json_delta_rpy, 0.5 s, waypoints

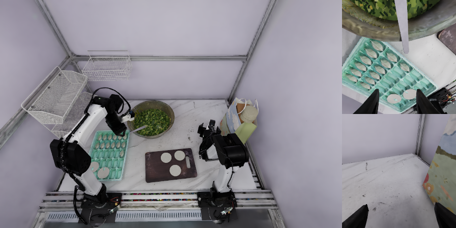R 412 -328 83, 92 -33 -19, -33 -94 2, 93. L 313 225 177, 1 -4 -100, -73 -68 2, 47. Camera -131 -60 876, 64 -1 -77, -1 -100 0

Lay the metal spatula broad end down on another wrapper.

{"right": {"rotation": {"roll": 0.0, "pitch": -0.1, "yaw": 0.0}}, "left": {"position": {"x": 68.5, "y": -83.4, "z": -33.4}, "rotation": {"roll": 1.0, "pitch": 0.0, "yaw": 6.0}, "grip": 0.43}}
